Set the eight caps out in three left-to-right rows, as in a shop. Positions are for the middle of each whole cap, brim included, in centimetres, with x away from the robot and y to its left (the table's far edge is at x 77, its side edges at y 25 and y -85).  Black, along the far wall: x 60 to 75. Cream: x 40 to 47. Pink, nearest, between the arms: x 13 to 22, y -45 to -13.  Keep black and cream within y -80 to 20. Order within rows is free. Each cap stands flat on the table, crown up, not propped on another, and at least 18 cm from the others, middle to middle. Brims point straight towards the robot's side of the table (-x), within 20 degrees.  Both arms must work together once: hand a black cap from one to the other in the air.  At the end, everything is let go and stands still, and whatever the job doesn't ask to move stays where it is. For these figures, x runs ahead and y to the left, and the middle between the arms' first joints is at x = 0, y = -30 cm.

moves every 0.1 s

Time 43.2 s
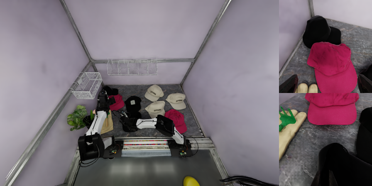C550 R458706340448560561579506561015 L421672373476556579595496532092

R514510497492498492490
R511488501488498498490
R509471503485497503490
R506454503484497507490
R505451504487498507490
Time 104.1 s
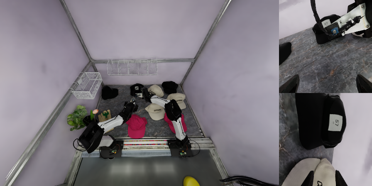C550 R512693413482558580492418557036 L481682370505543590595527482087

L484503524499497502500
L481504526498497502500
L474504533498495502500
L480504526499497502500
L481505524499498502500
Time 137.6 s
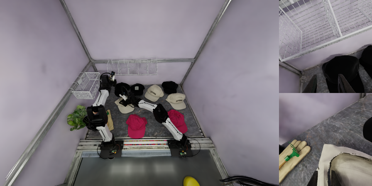C550 R446694378412544519535533588023 L431648423507534594593531482030

R488527499519504492508 L500505501
R488526500523505490508 L500505501
R490525502525505490512 L500505501
R491523505526505489509 L500504501
R492521508526506490512 L500503500
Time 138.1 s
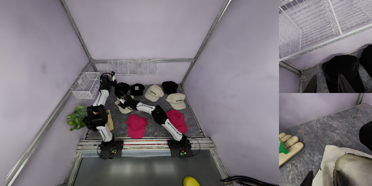C550 R443698376417547531538506592040 L431649424507535593593531482030

R492519508527506490508
R492519507527506490512
R492522506527506489508
R494526506526507488506
R495529507526507487500
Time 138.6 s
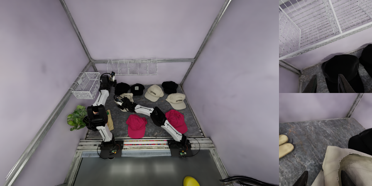C550 R440696376422541547540475588054 L431650424507535593593530482030

R497532508526508487500
R498534508526508486500
R500532507519507488500
R502529506512506491500 L500498500
R501520501505505493500
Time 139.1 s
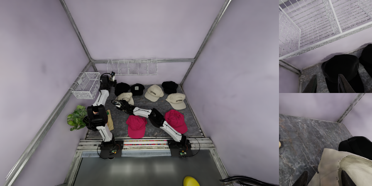C550 R439697378427535559540451578055 L431650424507535593593530482030

R499511496503504495500
R497503494501503496500
R496496492501503497500 L500498500
R495491492501502497500
R494485492
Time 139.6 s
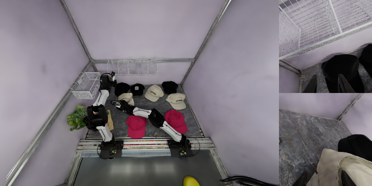C550 R439698377430538560539449577055 L431650424507535593593530482030

R494481493
R494478494
R494474495502502502500
R494471496503502503500
R493468496503502504500
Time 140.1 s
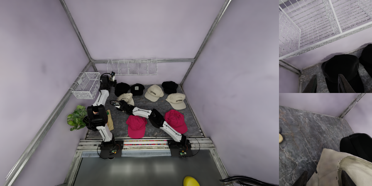C550 R439698376431542559536449578055 L431650424507535593593530482030

R493466496503502505500
R493466497504502505500
R493467497504502506500
R493467498504502506500
R493468498504502506500
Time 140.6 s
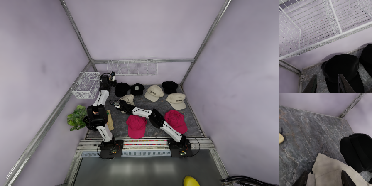C550 R439697376432542559536449578055 L431650424507535593593530482030

R493470498504502506500
R494475498503502505500
R497485499502502504500
R499494501
R501502502
